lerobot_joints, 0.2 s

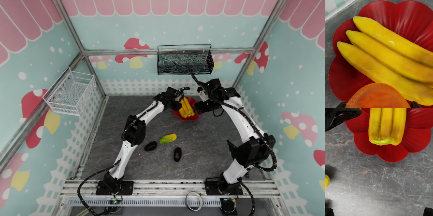R joints 13 98 104 -70 -4 -7, 383 -200 253, 39 18 -90, 36 -93 -3, 84. L joints -34 142 130 -34 9 7, 526 -74 127, 50 -49 -72, -70 -71 0, 56. Camera -131 36 890, 63 0 -77, 0 -100 0
{"right_j1.pos": 12.6, "right_j2.pos": 97.9, "right_j3.pos": 103.9, "right_j4.pos": -70.2, "right_j5.pos": -4.4, "right_j6.pos": -6.5, "right_grip.pos": 91, "left_j1.pos": -34.0, "left_j2.pos": 141.5, "left_j3.pos": 130.1, "left_j4.pos": -33.8, "left_j5.pos": 9.3, "left_j6.pos": 6.7, "left_grip.pos": 60}

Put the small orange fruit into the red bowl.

{"right_j1.pos": 12.6, "right_j2.pos": 97.9, "right_j3.pos": 103.9, "right_j4.pos": -70.2, "right_j5.pos": -4.4, "right_j6.pos": -6.5, "right_grip.pos": 92, "left_j1.pos": -33.9, "left_j2.pos": 145.8, "left_j3.pos": 127.1, "left_j4.pos": -27.2, "left_j5.pos": 9.4, "left_j6.pos": 6.8, "left_grip.pos": 18}
